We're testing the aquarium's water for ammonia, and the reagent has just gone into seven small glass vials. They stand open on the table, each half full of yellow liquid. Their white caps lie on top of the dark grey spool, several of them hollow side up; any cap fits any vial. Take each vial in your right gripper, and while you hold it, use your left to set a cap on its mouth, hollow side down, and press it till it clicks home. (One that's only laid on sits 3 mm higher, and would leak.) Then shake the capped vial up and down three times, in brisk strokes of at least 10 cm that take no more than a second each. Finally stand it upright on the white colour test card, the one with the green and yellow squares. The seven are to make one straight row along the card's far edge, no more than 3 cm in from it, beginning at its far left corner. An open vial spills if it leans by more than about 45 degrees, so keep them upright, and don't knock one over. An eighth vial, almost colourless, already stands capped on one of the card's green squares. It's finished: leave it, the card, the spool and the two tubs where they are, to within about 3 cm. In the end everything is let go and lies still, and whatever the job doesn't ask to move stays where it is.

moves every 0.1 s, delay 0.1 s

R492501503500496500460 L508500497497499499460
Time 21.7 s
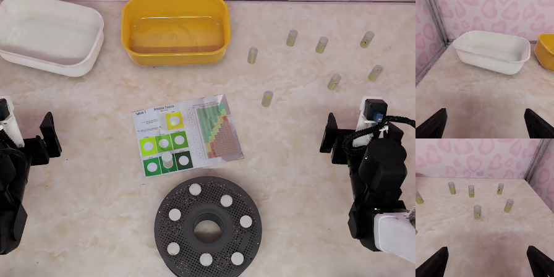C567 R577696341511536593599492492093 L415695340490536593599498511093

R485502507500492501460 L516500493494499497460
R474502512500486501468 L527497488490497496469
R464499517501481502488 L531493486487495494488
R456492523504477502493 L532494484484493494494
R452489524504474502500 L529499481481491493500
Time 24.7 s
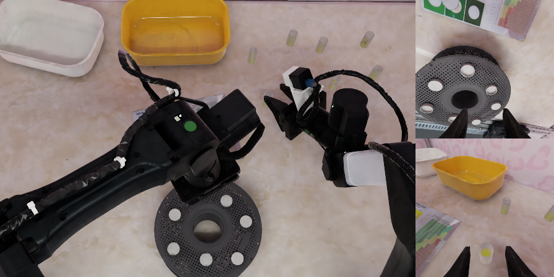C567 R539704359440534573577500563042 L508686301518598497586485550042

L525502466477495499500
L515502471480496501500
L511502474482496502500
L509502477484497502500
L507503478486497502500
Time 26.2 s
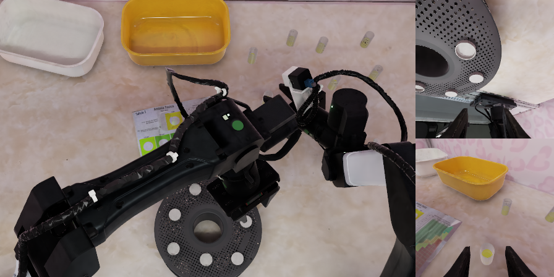C567 R538704359440534573577500564042 L524689292528592473582492557042

L493507488493500505500
L492507488493500505500
L492506488494500505500
L492506489494500505500
L493505491495500504500
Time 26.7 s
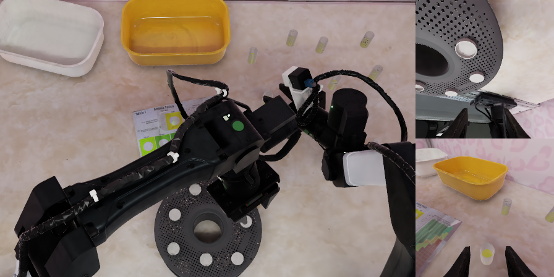C567 R538704359440534573577500564042 L523690291527592470582495557042

L495504494497500503500
L497502497
hold
hold
hold
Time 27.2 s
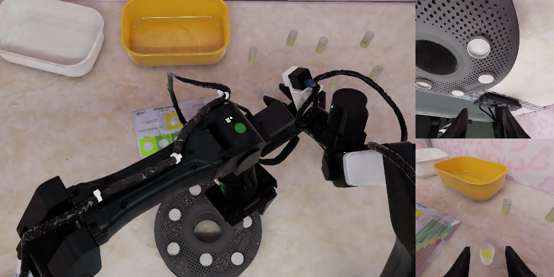C567 R538704359440534573577500564042 L522691289524591467582499557042

hold
R498507501 L500507502
R497514503 L499514503500499500500
R496520505 L500520504
R496519507 L503521507
R497510509504500501500 L505517508502499497500
R497502512506500501500 L506514508503499497500
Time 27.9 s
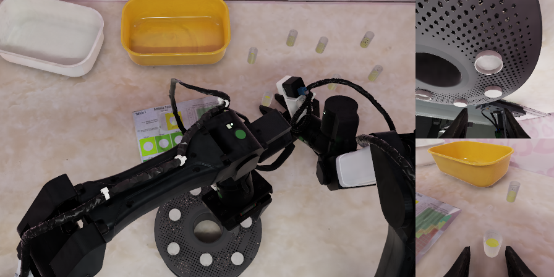C567 R537716358440539570577502564042 L520698288522591466582502558042

R497495513506500501500 L505511507503499497500
R497493513506500501500 L505508508502499497500
R497494511505500501500 L504506508502499498500
R497496510505500501500 L504505507502500498500
R498495509504501501500 L504504506
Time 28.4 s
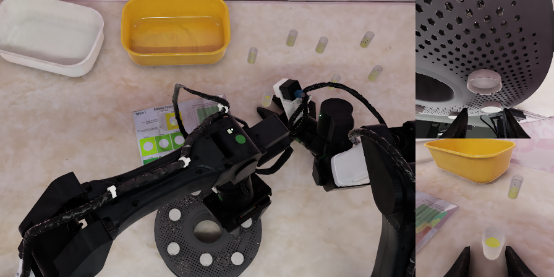C567 R536718359440537571577501564042 L521701289523591466582501558042

R499493509504501501500 L503503506
R499492508503501501494 L502502506502500498494
R499492508503500501494 L502501506502500498494
R499493508503500501494 L502501505502500498493
R499493507503500501500 L501500505
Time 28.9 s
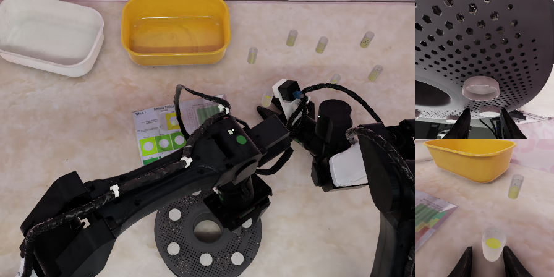C567 R536718360440536572577500564035 L521702289523591466582501558035

R499494506502500501495 L501501504502500499495
R500496503 L500501503
R500498502501500501468 L500501503501500499468
R500500500500500501469 L500501503501500500470
R500500500500500501481 L499501503501500500479
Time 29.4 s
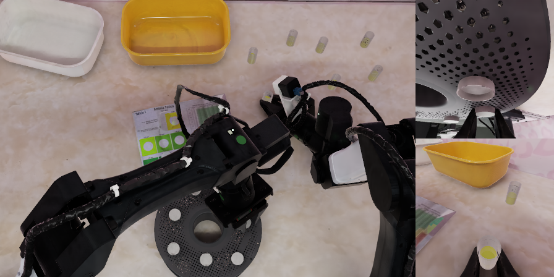C567 R536716362440534573577500564019 L522702289524591466582500558021

R500500500500500500481 L499502503502500500479
R500500500500500500481 L499494503502500500479
L499485503
L498473505501498500490
L496462507501495500490
R500492500 L490460517501490500490
